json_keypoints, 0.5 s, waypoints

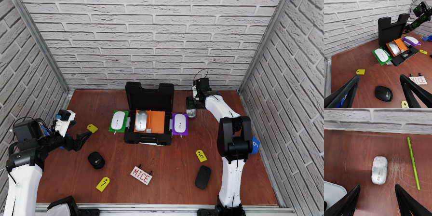R 542 -234 108, 55 9 -83, 10 -99 -5, 73. L 283 279 252, 76 -48 -43, -54 -84 -2, 91. Camera -119 -43 881, 63 -1 -77, 0 -100 2
{"right": {"points": [475.2, -244.9, 207.7, 537.2, -187.4, 110.6, 546.1, -280.3, 106.2]}, "left": {"points": [191.6, 337.4, 303.4, 252.9, 232.9, 250.5, 313.1, 325.9, 252.7]}}

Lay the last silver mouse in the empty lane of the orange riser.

{"right": {"points": [490.8, -234.2, 183.1, 552.2, -186.2, 80.7, 552.8, -278.8, 79.6]}, "left": {"points": [162.1, 353.4, 295.8, 213.4, 241.6, 246.6, 282.8, 329.7, 246.8]}}
